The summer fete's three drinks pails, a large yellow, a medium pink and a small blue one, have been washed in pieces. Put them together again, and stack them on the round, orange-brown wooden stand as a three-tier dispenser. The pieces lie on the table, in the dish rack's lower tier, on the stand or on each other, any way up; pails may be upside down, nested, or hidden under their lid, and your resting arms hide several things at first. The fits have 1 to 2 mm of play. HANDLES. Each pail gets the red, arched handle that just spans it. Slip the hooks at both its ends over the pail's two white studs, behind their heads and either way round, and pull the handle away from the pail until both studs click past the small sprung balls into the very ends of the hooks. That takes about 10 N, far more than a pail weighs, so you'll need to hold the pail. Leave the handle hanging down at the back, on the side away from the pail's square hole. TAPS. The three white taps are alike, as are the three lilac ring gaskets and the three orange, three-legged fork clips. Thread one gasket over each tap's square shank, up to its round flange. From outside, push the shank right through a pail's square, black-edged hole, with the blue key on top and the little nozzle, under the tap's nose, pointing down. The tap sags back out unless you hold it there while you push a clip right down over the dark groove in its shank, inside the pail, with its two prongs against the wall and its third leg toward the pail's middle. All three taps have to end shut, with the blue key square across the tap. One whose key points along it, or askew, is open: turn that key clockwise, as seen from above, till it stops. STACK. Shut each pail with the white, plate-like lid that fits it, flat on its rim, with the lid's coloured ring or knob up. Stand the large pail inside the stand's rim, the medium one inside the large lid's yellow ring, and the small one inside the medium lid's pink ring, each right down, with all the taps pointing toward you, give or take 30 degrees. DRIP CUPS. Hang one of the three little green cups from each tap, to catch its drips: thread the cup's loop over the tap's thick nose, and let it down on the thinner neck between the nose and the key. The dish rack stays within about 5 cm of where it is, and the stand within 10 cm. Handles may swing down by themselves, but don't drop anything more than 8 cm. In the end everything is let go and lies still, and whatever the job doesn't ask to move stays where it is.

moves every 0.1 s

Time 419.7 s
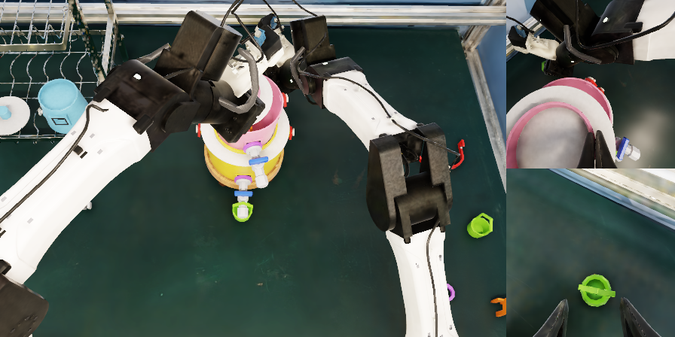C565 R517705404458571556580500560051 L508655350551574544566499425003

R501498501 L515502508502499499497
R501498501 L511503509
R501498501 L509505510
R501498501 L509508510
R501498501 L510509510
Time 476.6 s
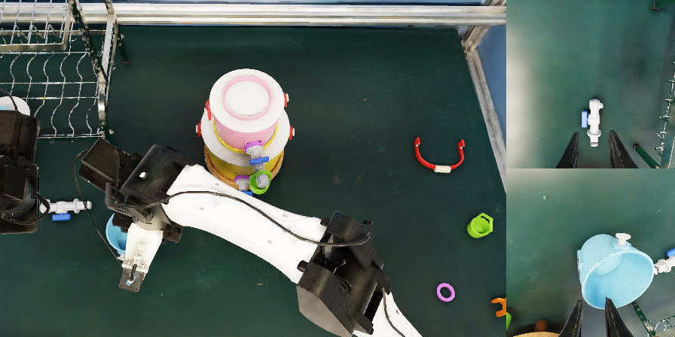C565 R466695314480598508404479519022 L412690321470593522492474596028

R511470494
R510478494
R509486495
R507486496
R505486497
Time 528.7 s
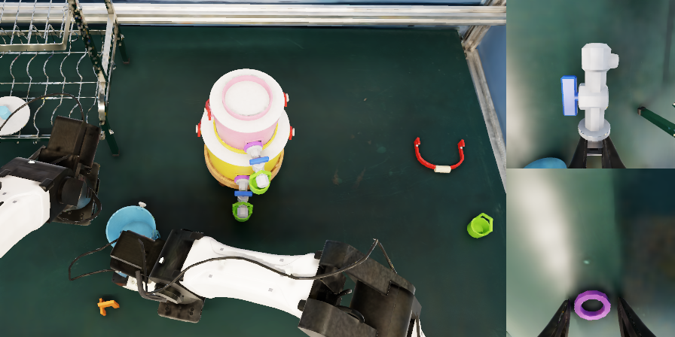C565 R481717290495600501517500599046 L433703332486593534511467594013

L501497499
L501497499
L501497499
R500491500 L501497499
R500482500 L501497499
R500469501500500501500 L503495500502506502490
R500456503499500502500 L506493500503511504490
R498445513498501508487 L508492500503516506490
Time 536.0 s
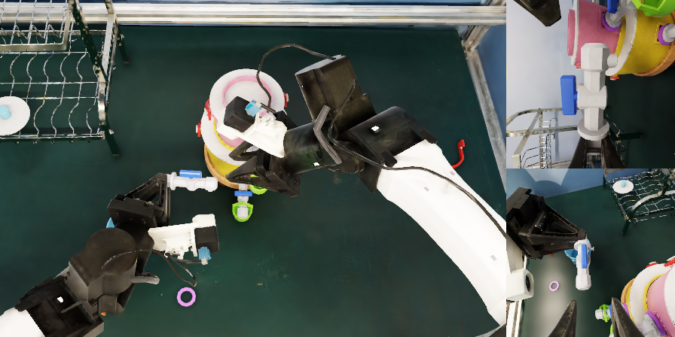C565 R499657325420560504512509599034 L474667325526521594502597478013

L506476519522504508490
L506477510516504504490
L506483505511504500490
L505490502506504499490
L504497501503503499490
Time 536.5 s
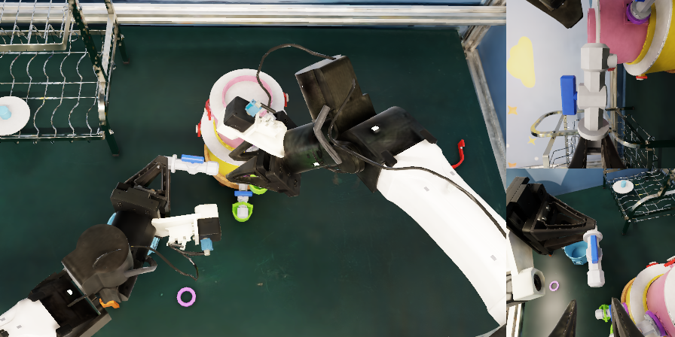C565 R499657325420560504512509599034 L475661328527507596496600494013

L503500501
L503502501
L502503501
L502502500
hold
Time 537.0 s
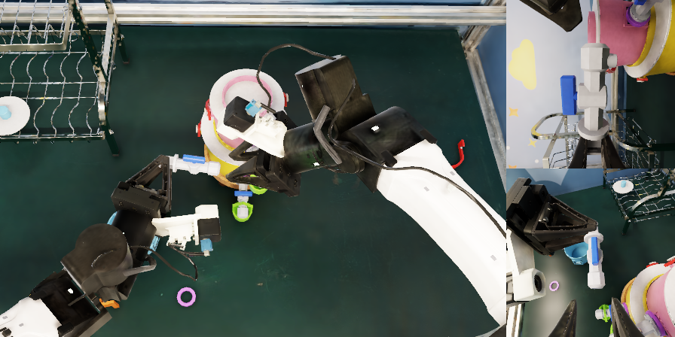C565 R499657325420560504512509599034 L475661328528506596496600495013

hold
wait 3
R495502501502499500500
R491505502503499500500
R488507502503499500500
R487508502
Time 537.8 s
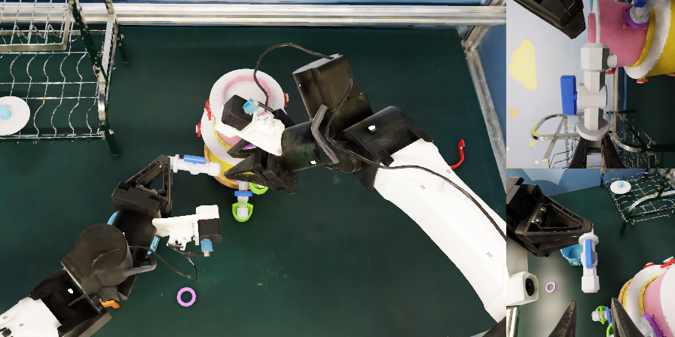C565 R498658326421561506513507599034 L476661328529506596496600495013

R489507499
R490508498
R490508498
R490509497
R490511497
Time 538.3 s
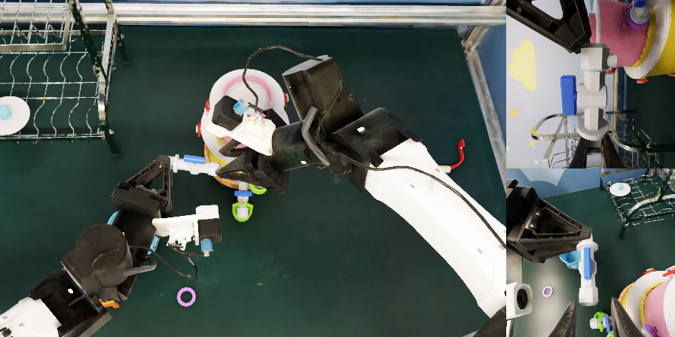C565 R496659327420560506513506599034 L476661328529506596496600495013

R490511497
R490511496
R492510495
R495509495
R496508495
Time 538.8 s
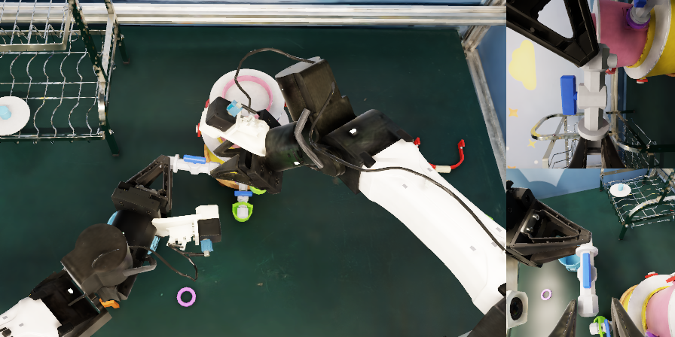C565 R494660327420560507513506599034 L476661328529506596497600494013

R497508495
R497507496500499500473
R498504498500499500473
R499501500500500500488
R500500501501500500490
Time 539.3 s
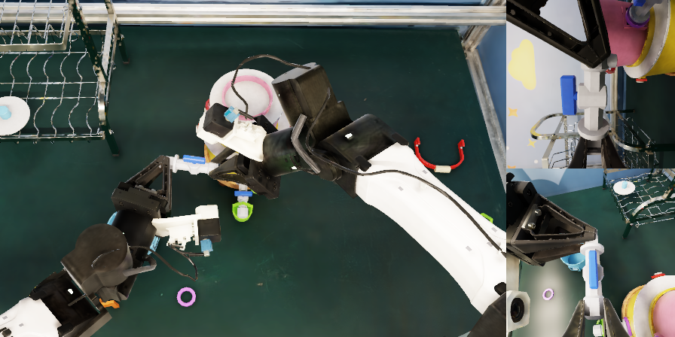C565 R493662326420560505511507599018 L475661328529506596496600494013

R500500501501500500490
R500500501501500500490
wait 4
L500499500500500500514
L500499500500500500512
L500499500500500500510
R500499498
R500499497
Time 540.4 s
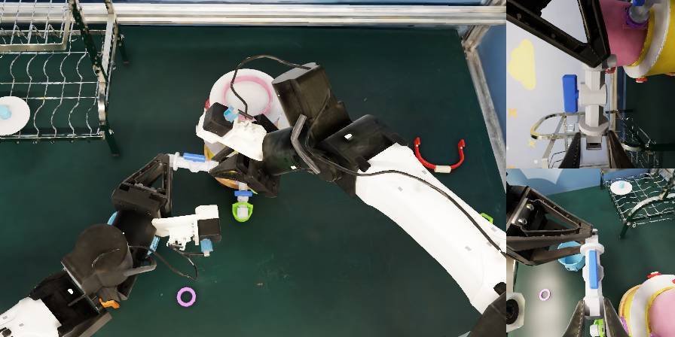C565 R493662327421560507513505599018 L475661328529507596496600494025

R500499497
R500499497 L498498492
R500499497 L495497485
R500499497 L494498484
L494503484
R502501501 L494504486
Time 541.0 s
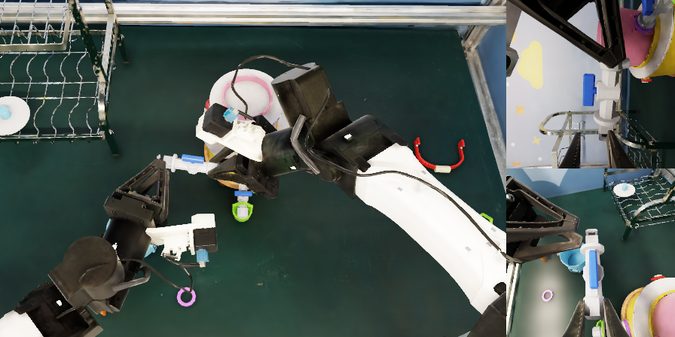C565 R492662326420559505511506599018 L475657324530504595498600497025

R502501500 L492512488497498503500
L492515490496498504500
L492515491496498504500
L493515491496498504500
L493515491496498504500
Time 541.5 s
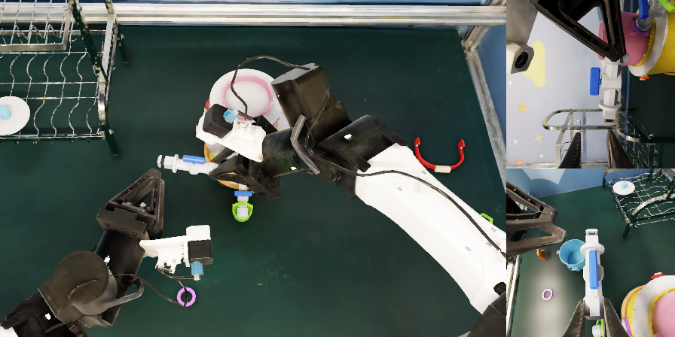C565 R493662326420560505512507599018 L474656319531504595499600497025

L494515493497498503500
L494516496497498503500
L495516498497498504500
L496514499497498503500
L497512499497498503500
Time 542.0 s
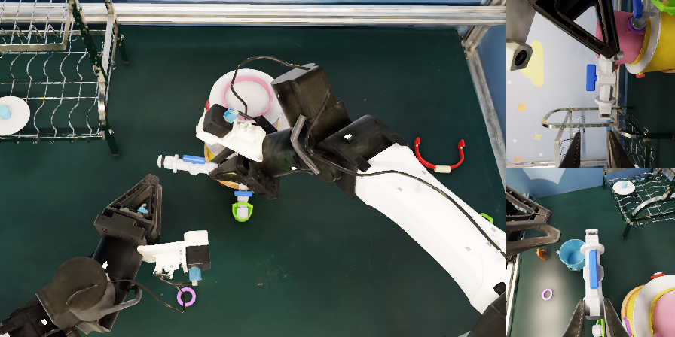C565 R493662326420560505512507599018 L473657318530505595498600496025

L497512499498498503500
L497511499498498503500
L497510500
L498506500
L499504500
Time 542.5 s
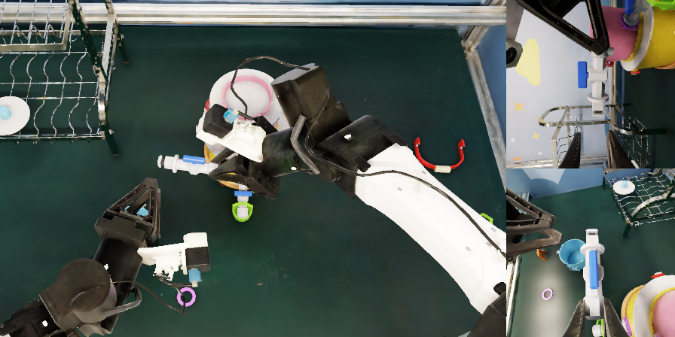C565 R493662326420560505512507599018 L472659318528507596497600494025

L500503500
L501502500
hold
hold
hold
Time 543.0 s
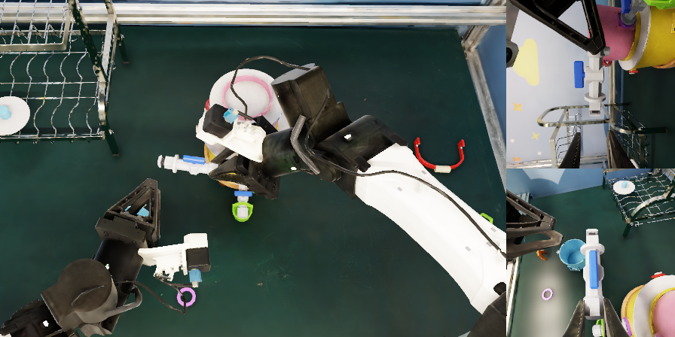C565 R493662326420560505512507599018 L472660318528508596496600493025

hold
hold
L504502495495503501519
L507506490489505503519
L511512486483507505510
L514515485479508506500
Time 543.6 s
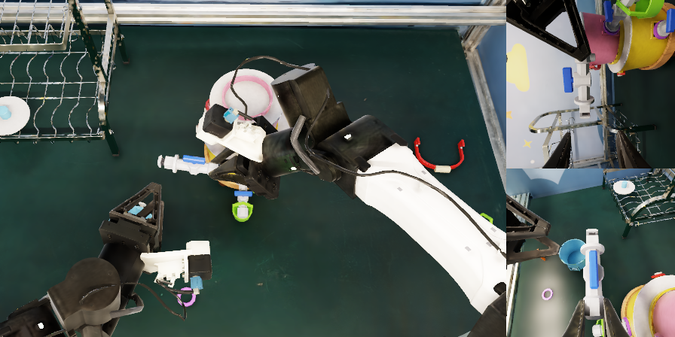C565 R493662326420560505512507599018 L474662315531518593492598484043

L514525484475508508500
L512534482473508510500
L511538481471507510500
L510538481471506510500
L509536480471504509500
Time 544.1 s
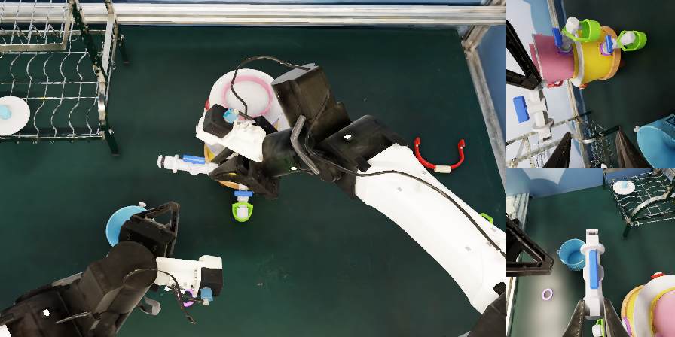C565 R493662326420560505512507599018 L479673310533550580480587455043

L508534480471503508500
L506532479471501508500
L505531479470500507500
L503530479470498507500
L502529478470497507500
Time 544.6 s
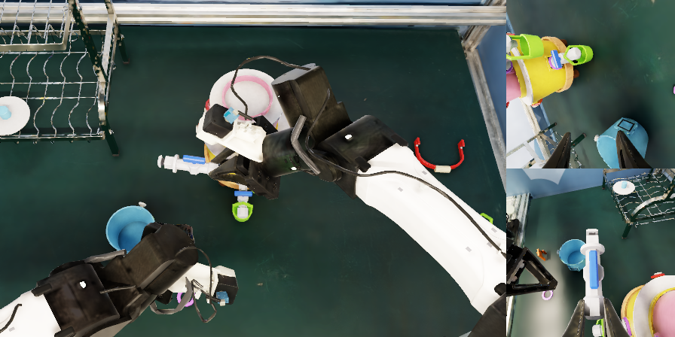C565 R493662326420560505512506599018 L482686304526577558472564428043

L500528477471496508500
L498526477471495508500
L496524476472493509500
L494522475472491509500
L493519474472490510500
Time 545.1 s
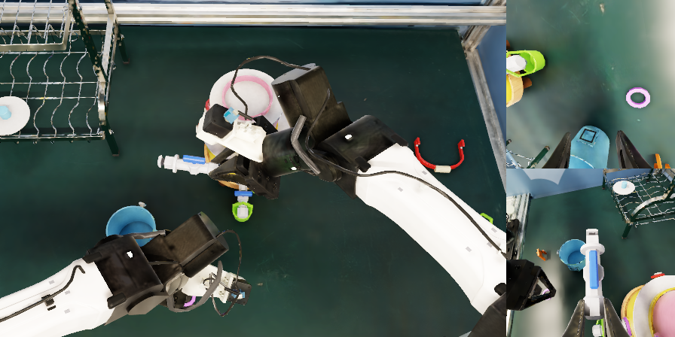C565 R493662326420560505512506599018 L483696297514594532472534410043

L492517474473490510500
L492511479479492507500
L491509481481492506500
L492507482483493506500
L494506484484493506500
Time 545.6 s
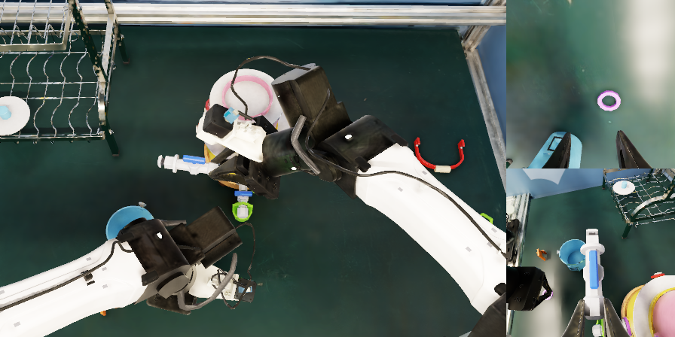C565 R493662326420560505512506599018 L482701292504599513479514403043

L495504486487495505500
L494504489490496503500
L495504491492497503500
L495506492492498502500
L495508492492498503500
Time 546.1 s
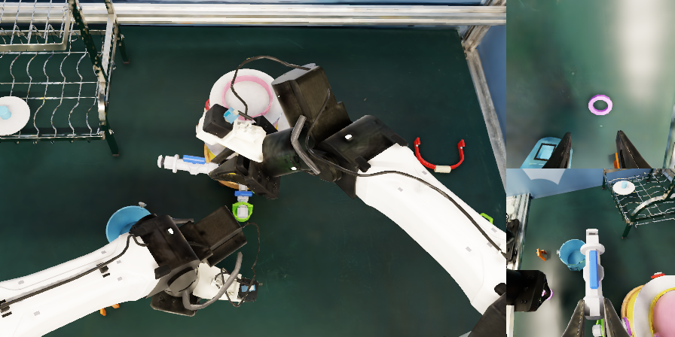C565 R493662326420560505512506599018 L482703290501600506483506402043

L495505493493498502500
L496503494494498502500
L496501494495499501500
L496501495495499501500
L496501495495499501500
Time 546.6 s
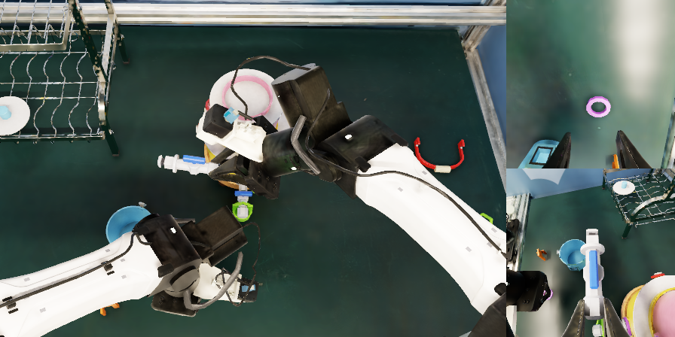C565 R493662326420560505512506599018 L482704290501600504483504401043

L495501495495499501500
L496501495496499502500
L496500496497500502500
L498500497
hold
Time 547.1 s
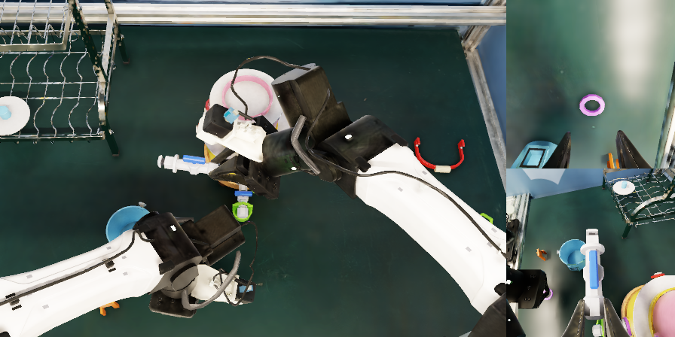C565 R493662326420560505512506599018 L481705289499600500484500401043

L501498500
L501498501
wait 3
L501506500
L501512499
L501518499
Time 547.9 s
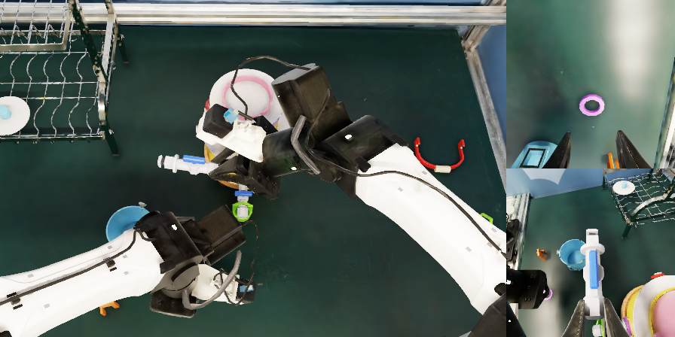C565 R493662326420560505512506599018 L481705289499600500484500401043

L500522498
L500522498500501500500
L500518499
L501515499
L501514499
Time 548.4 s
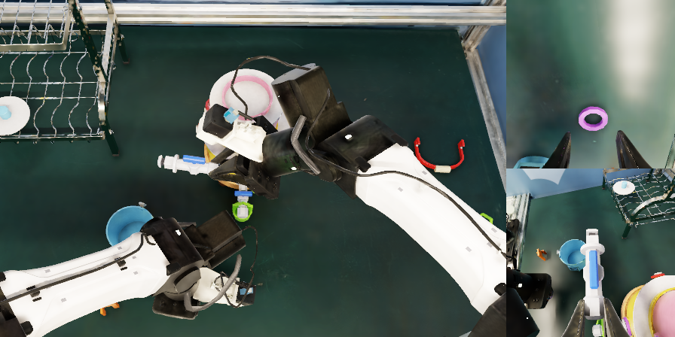C565 R493662326420560505512506599018 L481711289499600500484500401043

L500515498
L499515498
L499515498
L499511498
L499508497
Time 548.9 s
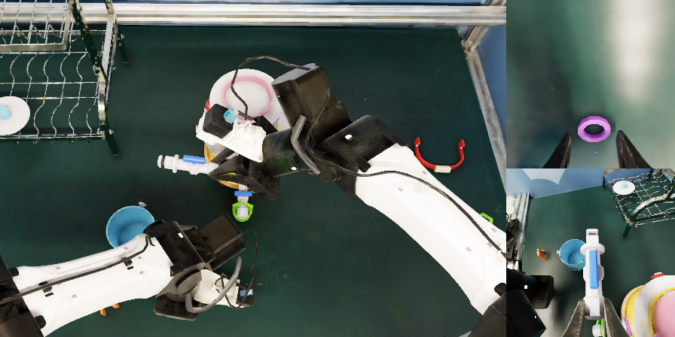C565 R493662326420560505512506599018 L481714289499600500484499401043

L499506497
L498506497
L497506497
L497506496
L498505497
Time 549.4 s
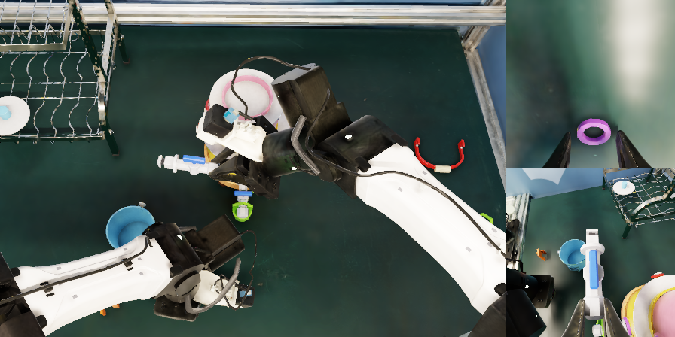C565 R493662326420560505512506599018 L481715289499600500484500401043

L499503499
hold
hold
hold
hold
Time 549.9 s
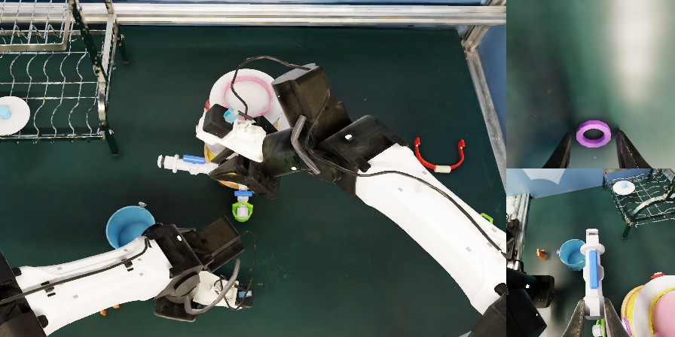C565 R493662326420560505512506599018 L481716289500600500484500401043

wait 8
L500500499500500500474
L500500499500500500474
L500500499500500500487
L500500500500500500488
L500500500500500500488
L500500499500500500488
hold
hold
hold
hold
L500494500
L500489500
L500478500
